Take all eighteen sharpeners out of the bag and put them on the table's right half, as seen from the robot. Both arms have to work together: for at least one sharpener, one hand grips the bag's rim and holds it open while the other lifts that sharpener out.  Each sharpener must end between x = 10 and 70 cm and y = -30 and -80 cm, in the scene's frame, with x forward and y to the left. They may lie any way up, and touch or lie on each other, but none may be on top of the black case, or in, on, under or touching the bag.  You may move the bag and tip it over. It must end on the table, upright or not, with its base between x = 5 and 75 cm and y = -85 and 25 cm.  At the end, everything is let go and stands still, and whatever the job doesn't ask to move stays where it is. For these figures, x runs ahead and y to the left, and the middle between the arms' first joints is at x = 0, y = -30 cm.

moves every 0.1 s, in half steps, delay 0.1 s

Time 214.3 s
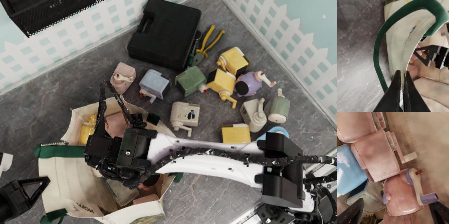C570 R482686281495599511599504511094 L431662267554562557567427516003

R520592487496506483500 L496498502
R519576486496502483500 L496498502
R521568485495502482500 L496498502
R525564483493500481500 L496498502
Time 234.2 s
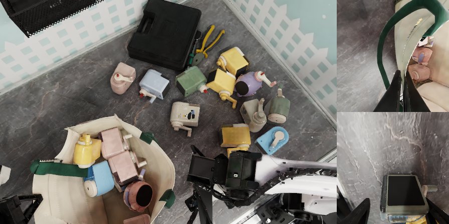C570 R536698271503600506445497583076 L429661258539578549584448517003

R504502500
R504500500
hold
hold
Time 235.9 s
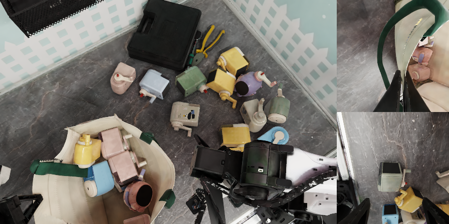C570 R531671271492599508436489576076 L429661258539578549584448517003

R444378502515464510500
R425392507518464509500
R414400509518466509500
R415420510518470509500
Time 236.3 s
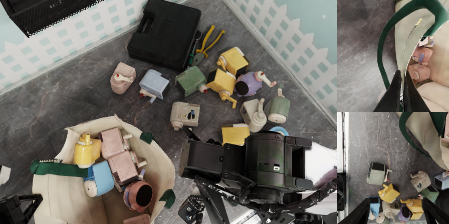C570 R520654272484598512426481565076 L429661258539578549584448517003

R421434509516474508500
R425446510516476505500
R449462506511482505500
R442472506513482506500
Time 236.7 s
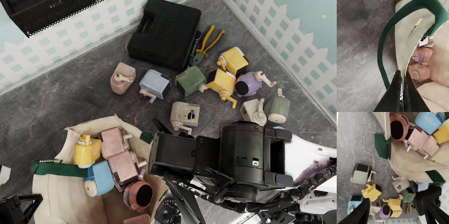C570 R507644273479597515420474554076 L429661258539578549584448517003

R435478506513480506500
R410474507516478508500
R430482506514484509500
R432494507512484507500
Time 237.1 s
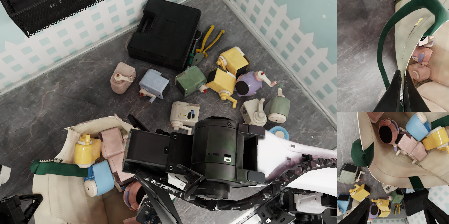C570 R495642275477596518415471544076 L429661258539578549584448517003

R427502506514482509500
R406506510515480510500
R422506507512484510500
R420512506512484510500
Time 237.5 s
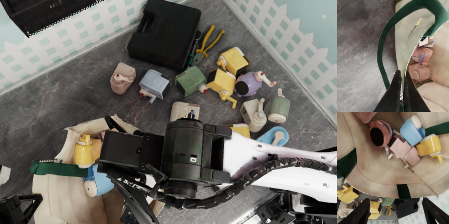C570 R488645276478595519412472538076 L429661258539578549584448517003

R420516506514484511500
R405522508515482514500
R421518505513486513500
R422522507513486513500
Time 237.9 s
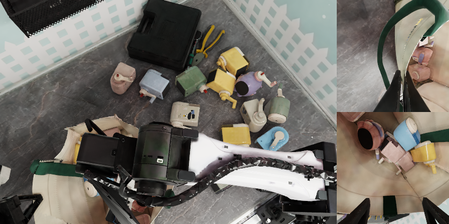C570 R479651278477595521409471530076 L429661258539578549584448517003

R419520508514486516500
R408530511515484514500
R422522507513486513500
R421526509511486512500
